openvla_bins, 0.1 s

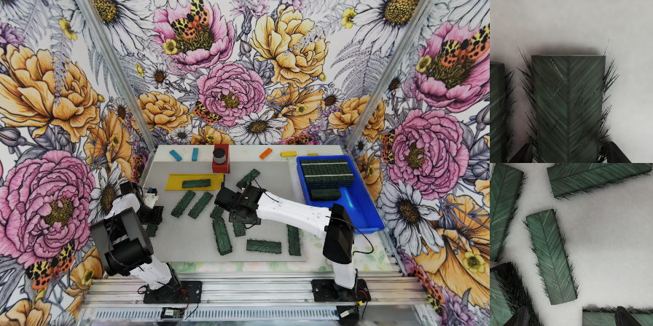R 1 206 808, -1 33 94, 100 8 -2, 65. L -396 249 899, 1 50 87, 100 1 -2, 58. Camera 885, 0 -65 -76

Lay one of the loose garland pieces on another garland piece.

113 135 125 127 119 116 184 128 128 128 128 128 128 163
